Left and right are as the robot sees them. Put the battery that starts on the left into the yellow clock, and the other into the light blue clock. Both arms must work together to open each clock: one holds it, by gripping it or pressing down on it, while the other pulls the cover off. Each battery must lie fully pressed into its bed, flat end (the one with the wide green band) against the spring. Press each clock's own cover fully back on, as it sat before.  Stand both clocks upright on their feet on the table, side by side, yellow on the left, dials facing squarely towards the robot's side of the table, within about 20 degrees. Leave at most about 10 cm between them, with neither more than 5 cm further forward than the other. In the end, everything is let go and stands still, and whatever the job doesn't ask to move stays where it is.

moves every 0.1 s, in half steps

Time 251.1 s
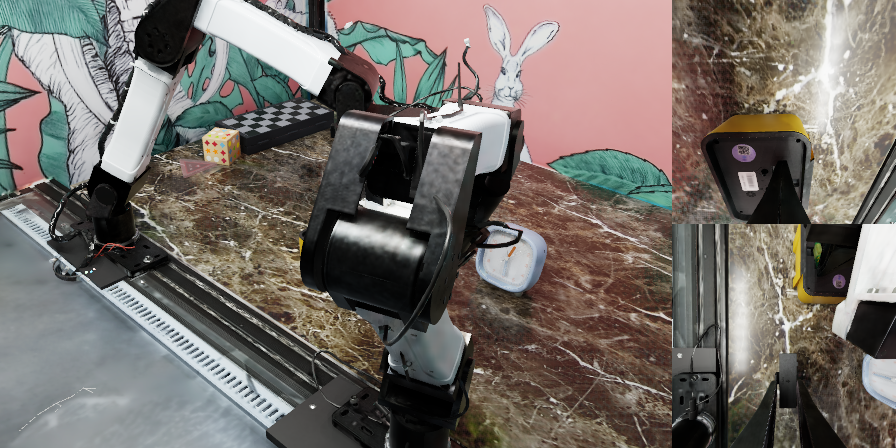C531 R526621415476591534567490573019 L508635451503600496433499426000

L481506518
L482500521
L487496516
L490496513
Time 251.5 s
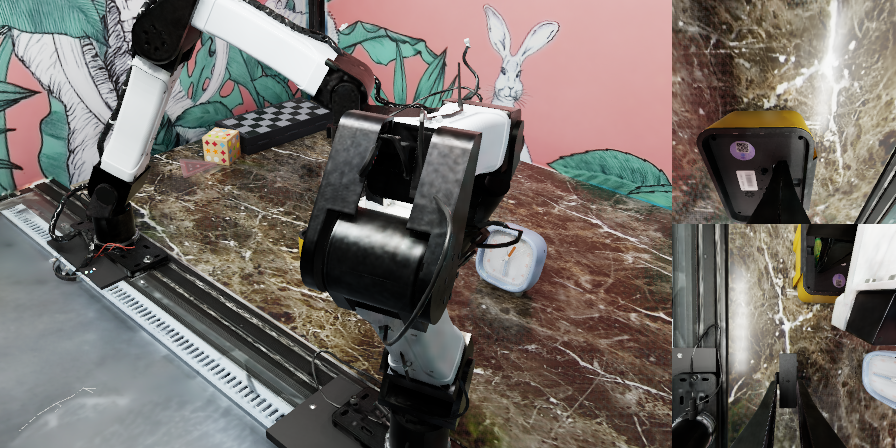C531 R526621415476591534567490573019 L507635452503600496433499426000

L492500509
L490502509
L495490502500500500514
L501482498500500500510
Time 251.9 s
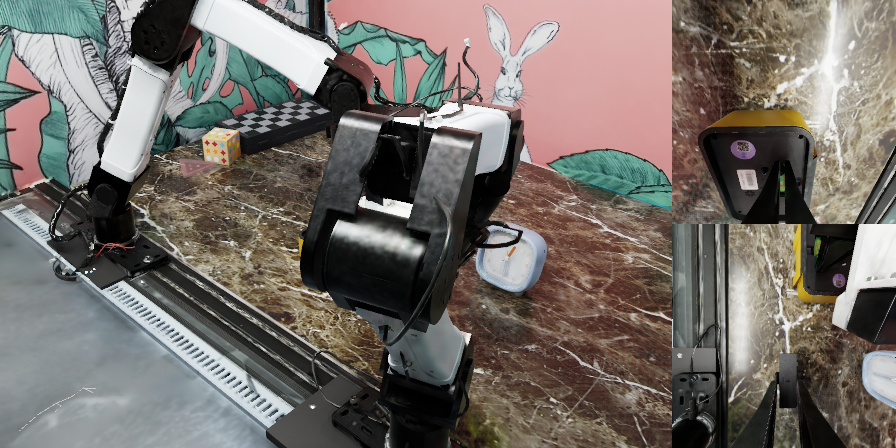C531 R526621415476591534567490573019 L507635452503600496433499426008

L497476503500500500511
L492472508
L486472512500498500509
L484472517500500500506
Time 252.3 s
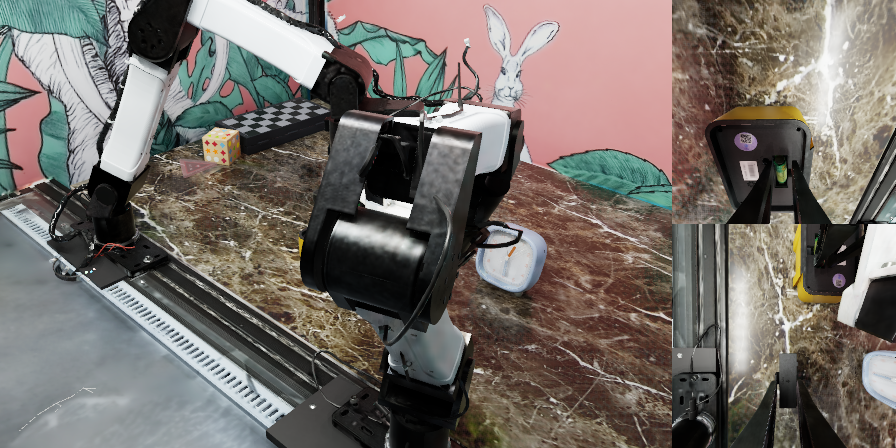C531 R526621415476591534567490573019 L507632453504600496433499426019

L486480513
L489488510
L489496506
L489498504
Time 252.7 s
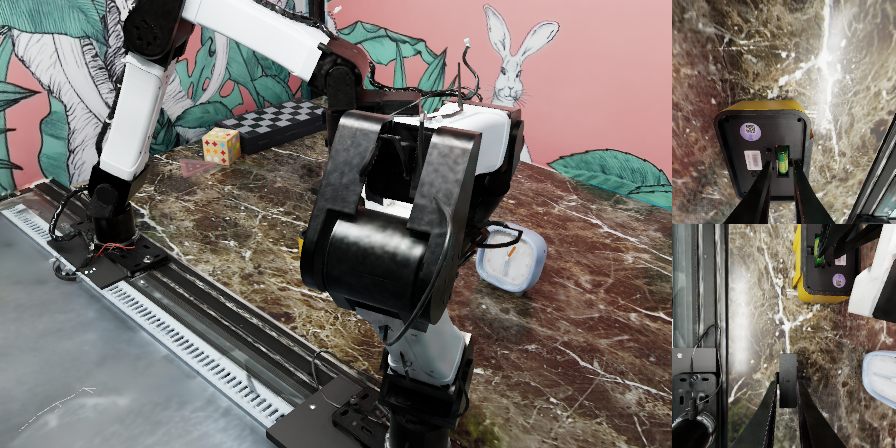C531 R526621415476591534567490573019 L506630454504600496433500426021

L491498505
L491498505
L493498506
L494500504
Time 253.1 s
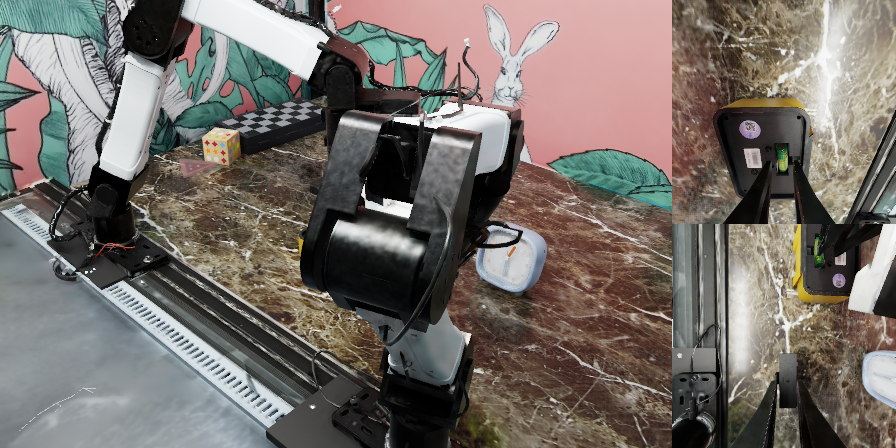C531 R526621415476591534567490573019 L505630454504600496433499426021

L495500502
hold
hold
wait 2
L501500498500498500495
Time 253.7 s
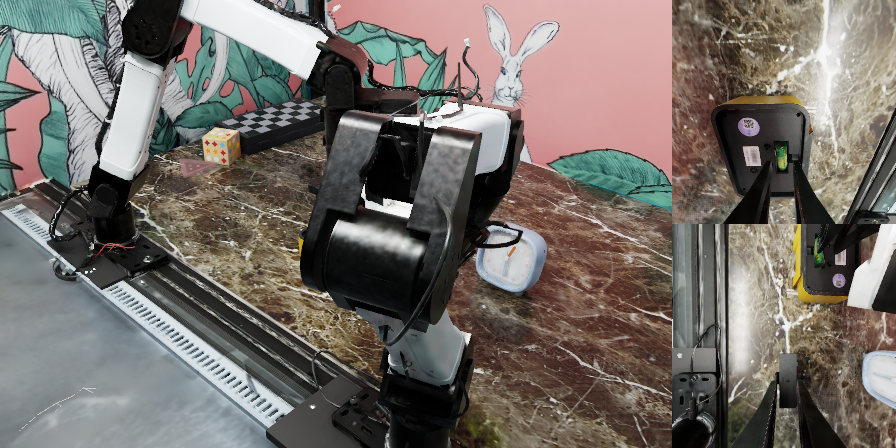C531 R526621415476591534567490573019 L505630455503600496433499426020

L501500498500498500495
L501500498500500500492
L501500498500500500493
L501500498500500500494
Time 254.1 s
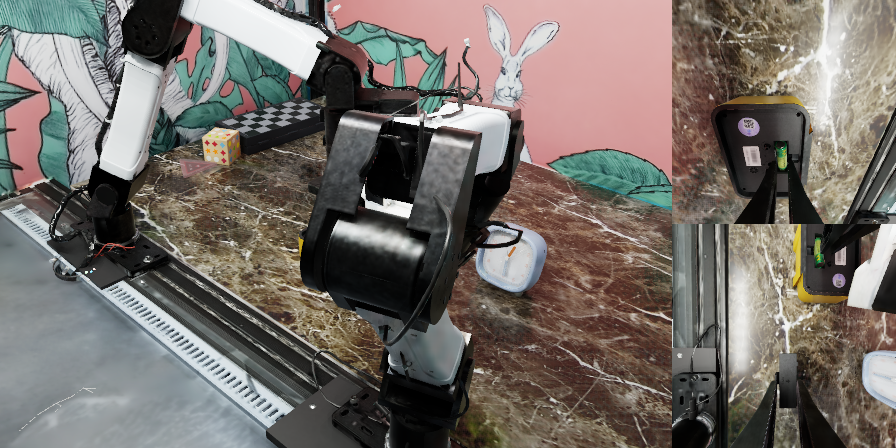C531 R526621415476591534567490573019 L505630455503600496433499426010

L500500500500500500495
L500500500500500500495
hold
hold
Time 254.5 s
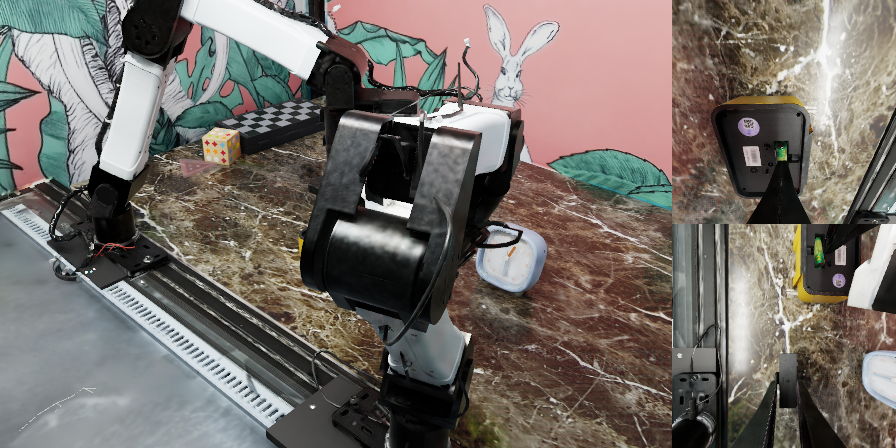C531 R526621415476591534567490573019 L505630455503600496433499426000

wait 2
L501512503500500500506
L499524506500500500506
L497528507500500500506
L499524506499498497505
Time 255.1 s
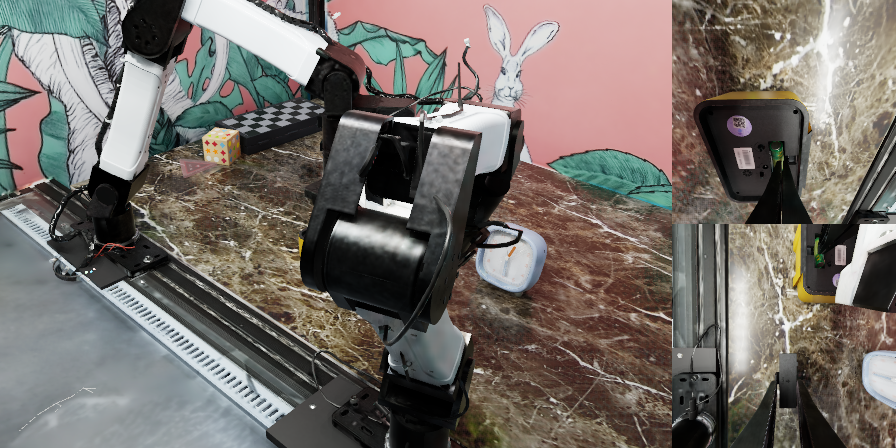C531 R526621415476591534567490573019 L503633455501600496433498426002

L507516505
L507514503
L508512501500500496500
L508514501499500497500
